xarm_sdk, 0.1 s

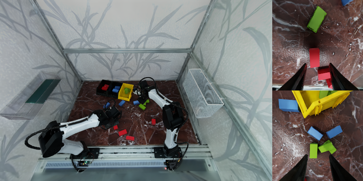R 403 -125 108, 30 19 -93, 78 -61 12, 50. L 203 105 69, 26 -9 -96, 35 -92 18, 56. Camera -119 -69 881, 63 -1 -77, -1 -100 0
right.set_servo_cartesian([403.5, -125.0, 108.5, 172.4, -19.7, 54.3])
right.set_gripper_position(468)
left.set_servo_cartesian([202.9, 105.1, 68.6, 169.5, -12.0, 22.8])
left.set_gripper_position(527)

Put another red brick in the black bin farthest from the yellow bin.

right.set_servo_cartesian([377.7, -144.9, 80.3, 176.4, -16.6, 50.0])
right.set_gripper_position(471)
left.set_servo_cartesian([209.0, 101.1, 73.3, 168.9, -13.4, 23.6])
